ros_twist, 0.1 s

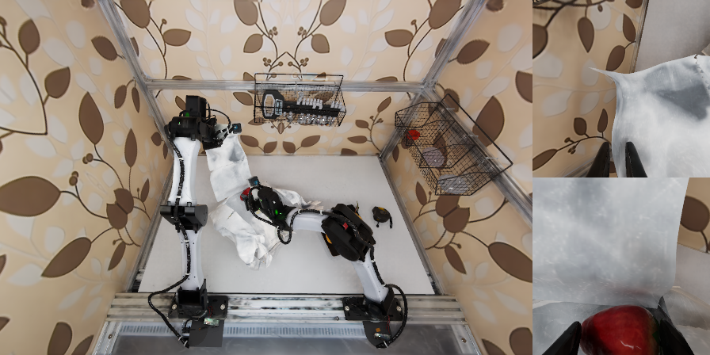R 421 144 103, 75 56 -35, 59 -81 -4, 65. L 524 251 328, 66 -22 -72, -75 -17 -64, 12. Camera -122 69 890, 62 0 -78, 1 -100 0

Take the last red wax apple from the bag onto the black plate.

right_twist: {linear: {x: -0.002, y: 0.001, z: -0.003}, angular: {x: 0.00, y: 0.00, z: 0.00}}
right_gripper: {position: 0.028}
left_twist: {linear: {x: 0.002, y: -0.001, z: -0.003}, angular: {x: 0.00, y: 0.00, z: 0.00}}
left_gripper: {position: 0.000}
